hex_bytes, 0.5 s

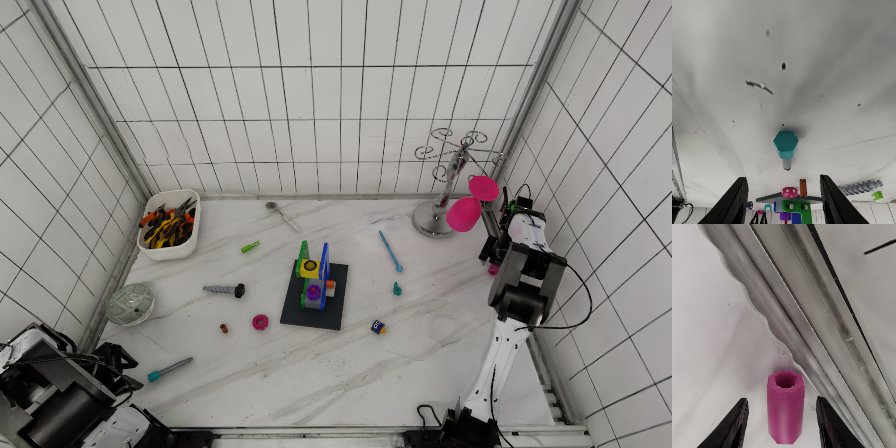R 451 870 578, 9 99 13, 83 0 -55, 52. L -462 831 264, 38 90 20, -48 1 88, 50. Camera 893, -1 76 65, 100 1 0

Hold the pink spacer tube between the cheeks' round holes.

7FB7FF80980381180EFFF80080080080080080077F
